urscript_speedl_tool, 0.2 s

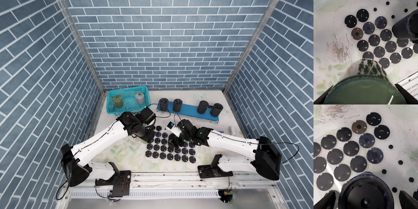R 106 780 356, -48 81 33, 57 0 82, 86. L -69 681 331, 16 95 26, 85 0 -52, 78. Camera 883, -1 78 63, 100 1 0

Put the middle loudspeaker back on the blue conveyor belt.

speedl(in_tool([-0.010, 0.000, 0.014, 0.00, 0.00, 0.00]), a=5) # right
rq_move(9) # right
speedl(in_tool([0.000, 0.000, 0.000, 0.00, 0.00, 0.00]), a=5) # left
rq_move(67) # left
